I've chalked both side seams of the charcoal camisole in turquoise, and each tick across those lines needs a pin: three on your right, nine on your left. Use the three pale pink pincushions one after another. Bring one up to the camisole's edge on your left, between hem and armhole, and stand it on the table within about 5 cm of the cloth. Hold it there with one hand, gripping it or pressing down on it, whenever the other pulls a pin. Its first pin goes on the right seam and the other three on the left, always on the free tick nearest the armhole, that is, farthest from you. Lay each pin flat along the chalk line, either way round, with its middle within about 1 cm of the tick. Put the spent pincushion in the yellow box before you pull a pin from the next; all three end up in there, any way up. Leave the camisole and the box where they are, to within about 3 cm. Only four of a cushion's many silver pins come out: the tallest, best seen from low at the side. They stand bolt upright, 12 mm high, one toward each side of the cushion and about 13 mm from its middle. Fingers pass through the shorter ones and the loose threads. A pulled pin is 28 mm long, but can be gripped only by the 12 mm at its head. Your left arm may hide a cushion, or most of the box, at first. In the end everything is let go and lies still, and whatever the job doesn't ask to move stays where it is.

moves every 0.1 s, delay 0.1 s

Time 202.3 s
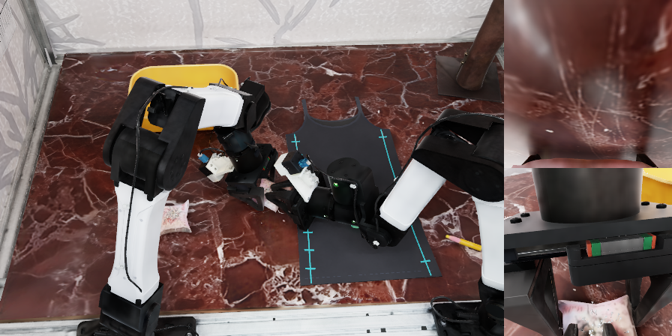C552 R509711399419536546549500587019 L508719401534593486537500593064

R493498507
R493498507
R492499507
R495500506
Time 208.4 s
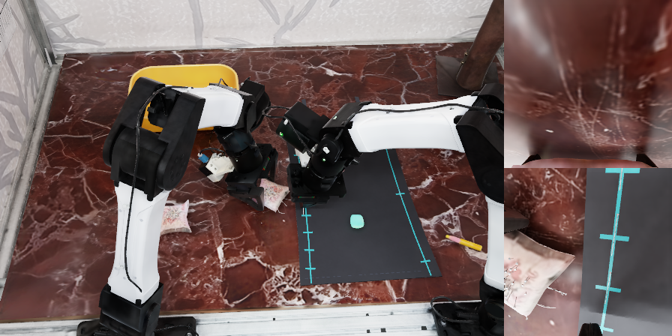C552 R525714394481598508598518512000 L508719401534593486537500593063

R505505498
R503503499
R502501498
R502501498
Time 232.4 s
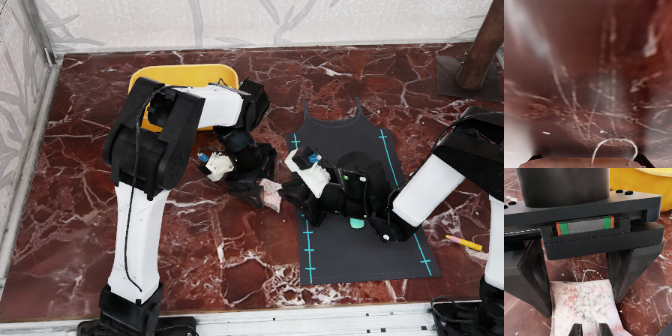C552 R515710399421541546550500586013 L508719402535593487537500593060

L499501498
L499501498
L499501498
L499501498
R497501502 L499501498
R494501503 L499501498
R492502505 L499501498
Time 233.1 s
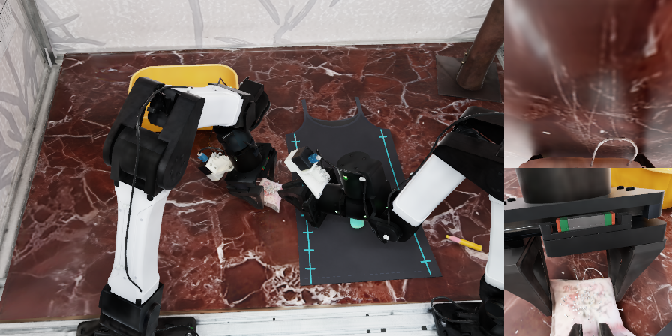C552 R515711399421541546550500586013 L508719402535593487537500593060

R492502505 L499501498
R492503505 L499501498
R492503505 L499501498
R494502504 L499501498
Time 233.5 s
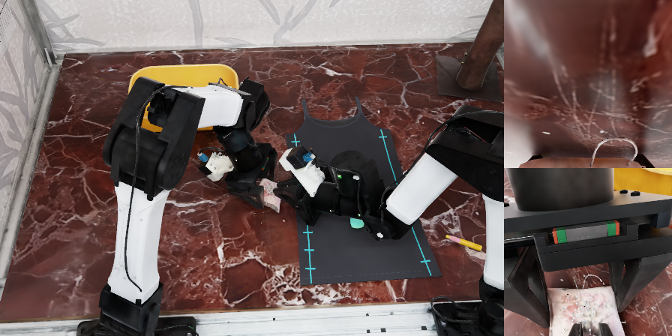C552 R513711401421541546550500586013 L508719402535593487537500593060

R497501502 L499501498
L499501498
L499501498
L499501498
L499501498
L499501498
L499501498
L499501498
L499501498
L499501498
L499501498
L499501498
L499501498
R500500500500500500488 L499501498
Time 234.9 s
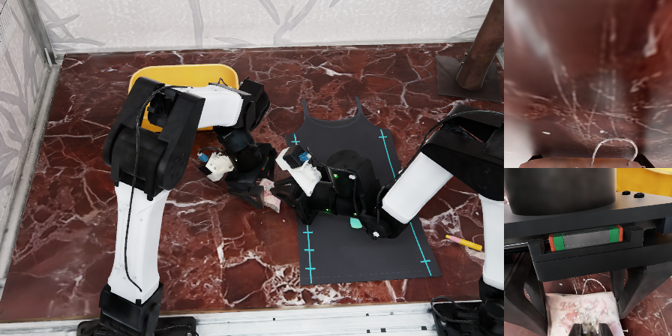C552 R512712401421541546550500586013 L508719402535593487537500593060

R500500500500500500488 L499501498
L499501498
L499501498
L499501498
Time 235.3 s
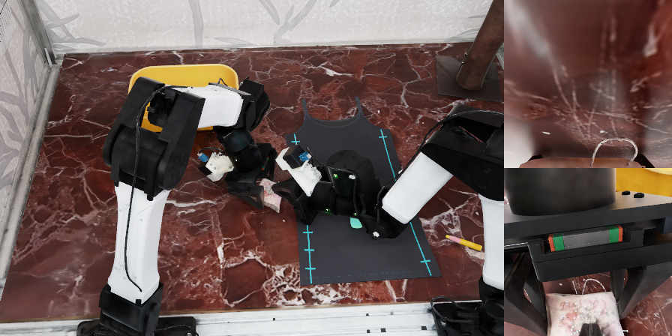C552 R512712401421541546550500586000 L508719402535593487537500593060

L499501498
R500496500 L499501498
R501492500 L499501498
R502485499 L499501498
R503477498 L499501498
R512475494499500500500 L499501498
R519475490498501500500 L498501499
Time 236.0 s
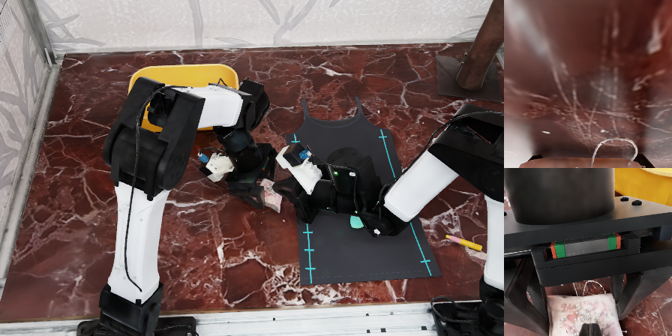C552 R512709401422542546550500586000 L508719402535593486537500593060

R529485485494504497500 L498501499
R535496483490506494500 L498501499
R539503483487508491500 L498501498
R542507483484510490500 L498501498
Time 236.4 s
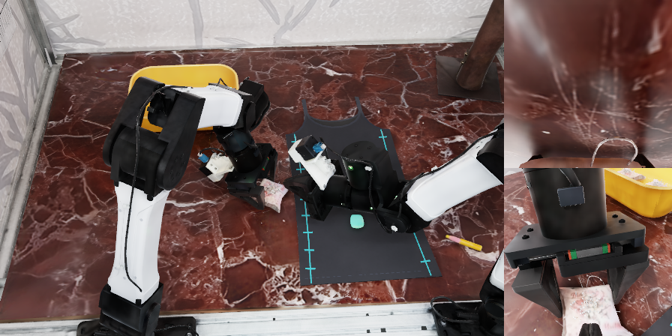C552 R518702397423544546552503585000 L508719402535593486537500593060

R546511481482512488500 L498501499
R550515479480513487500 L498501499
R554518477478514485500 L498501499
R557520476477515484500 L499501498
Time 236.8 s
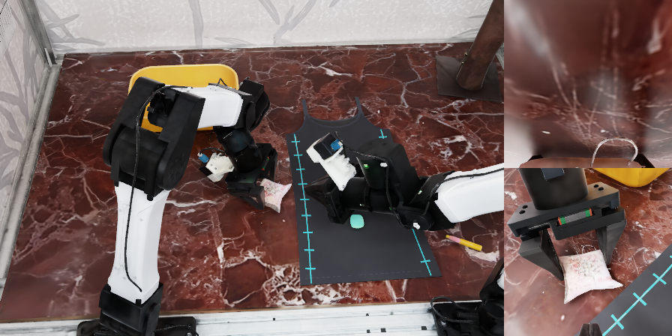C552 R527700393430554546559510580000 L508719402535593486537500593060

R545520481482511487500 L499501498
R545519480481511487500 L498501499
R546517479480512486500 L498501499
R538511483485510489500 L498501499
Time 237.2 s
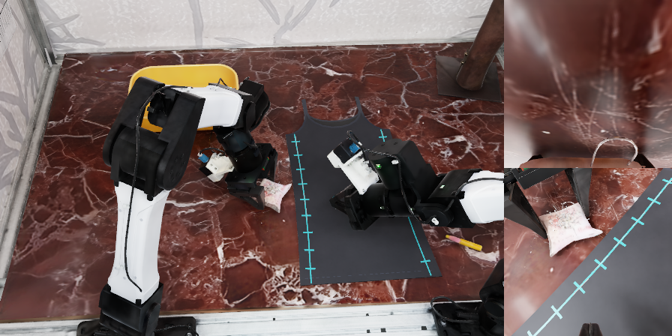C552 R540703386443571541571517569000 L508719402535593486537500593060

R538505483485510490500 L499501498
R541504482484511490500 L499501498
R534503485487510492500 L499501499
R536502481486510491500 L498501499
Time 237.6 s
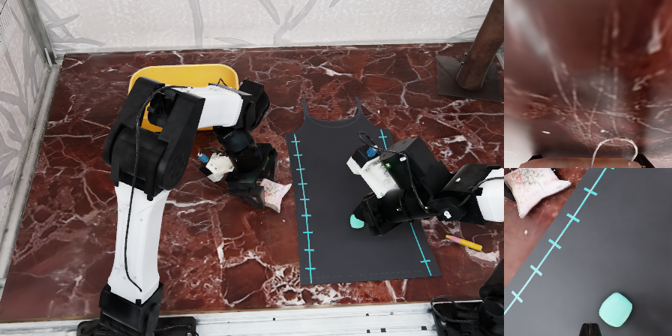C552 R549705383454581536578518560000 L508719402535593486537500593060

R539504478483510490500 L498501499
R532502483486508492500 L498501499
R536502481485509492500 L499501499
R538502476483509491500 L499501498
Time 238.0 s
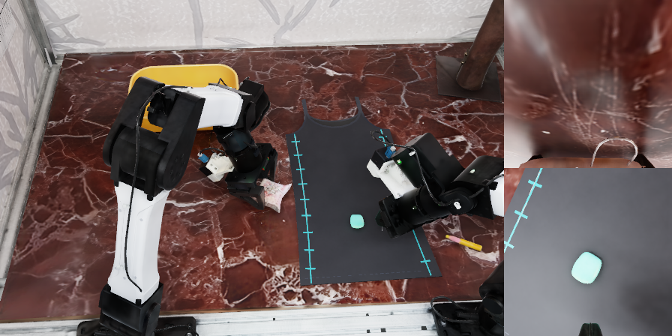C552 R560706379466589529586518548000 L508719402535593486537500593060

R531501479486508493500 L499501498
R533500477485508493500 L498501499
R537501474483509492500 L498501499
R531500478485507494500 L498501499
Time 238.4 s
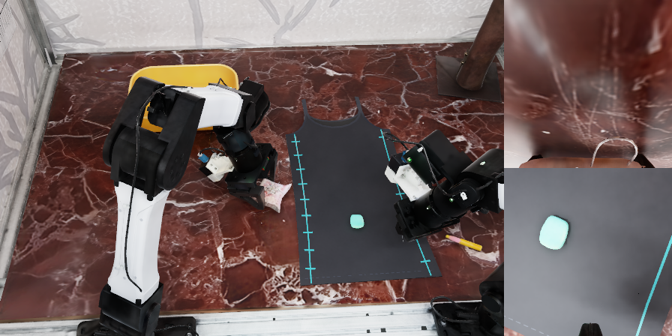C552 R570706374476595519592516537000 L508719402535593486537500593060

R529502478486507494500 L499501498
R526504477486505494500 L499501499
R523504479488504495500 L498501499
R516509484490502496500 L498501499
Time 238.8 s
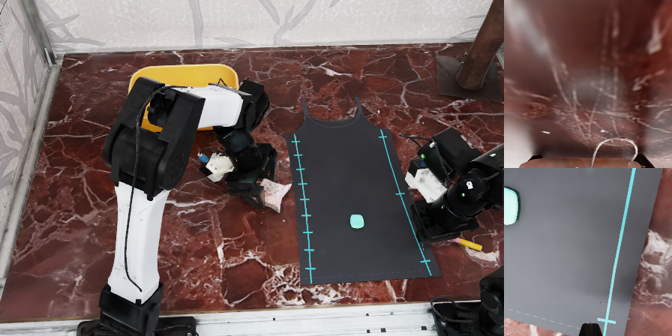C552 R578707371483598510596514525000 L508719402535593486537500593060

R508512488493499498500 L498501499
R504515491495498499500 L499501499
R504516492496498500500 L499501499
R503513493497499500500 L499501499
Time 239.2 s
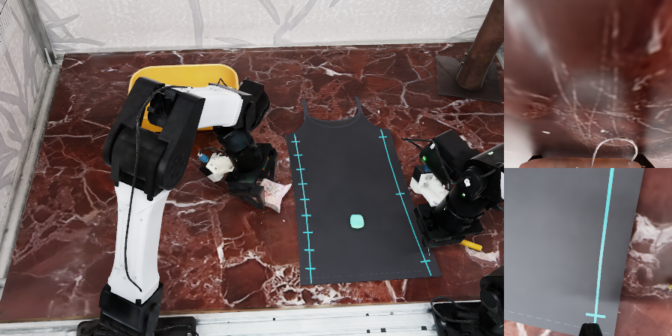C552 R580710369486599505597512522000 L508719402535593486537500593060

R503512493497499501500 L498501499
R502512493497499501500 L498501499
R503513492497499500500 L498501499
R503513492497499500500 L499501499
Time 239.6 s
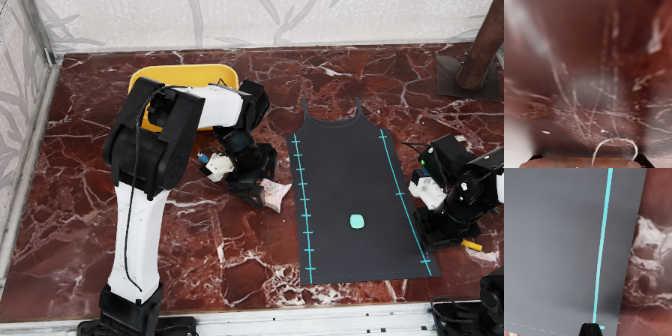C552 R580713370486599505597513522000 L508719402535593486537500593060

R503509492 L499501498
R503506492 L499501499
R503504492 L498501499
R503504491497499500500 L498501499
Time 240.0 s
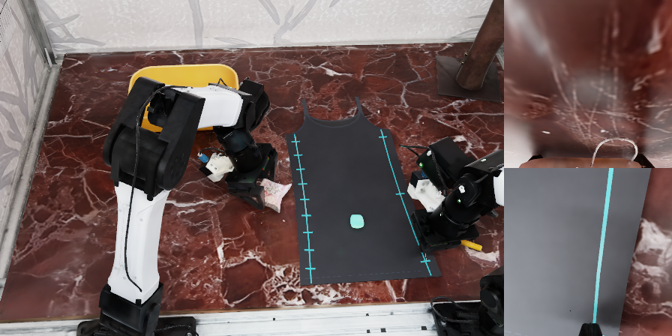C552 R580714370486599505597513522000 L508719402535593486537500593060

R504505491497499500500 L499501499
R504505491497499500500 L499501498
R503504492497499500500 L499501499
R502501495 L498501499
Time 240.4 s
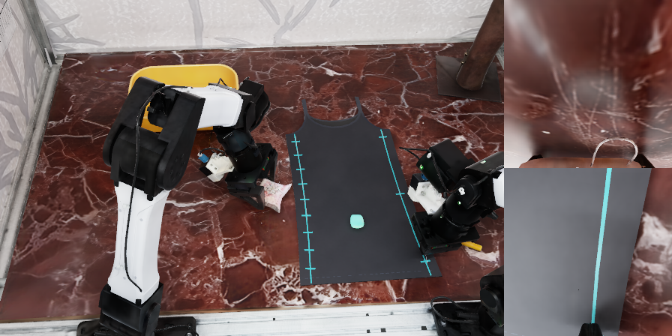C552 R580715369486599504597513522000 L508719402535593486537500593060

R501500496 L498501499
R501500497 L499501499
R501500497 L499501498
L499501498
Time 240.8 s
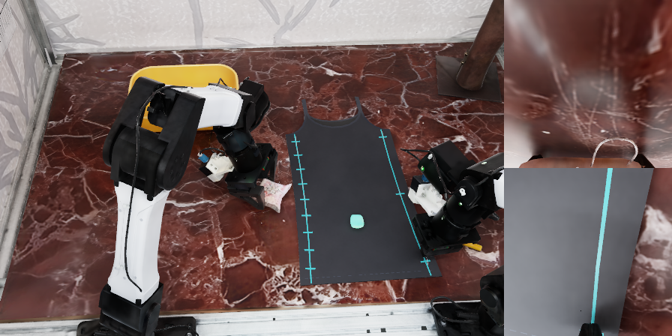C552 R581716368486599503596513523000 L508719402535593486537500593060

L499501499
L498501499
L498501499
L499501499
R500500500500500500519 L499501498
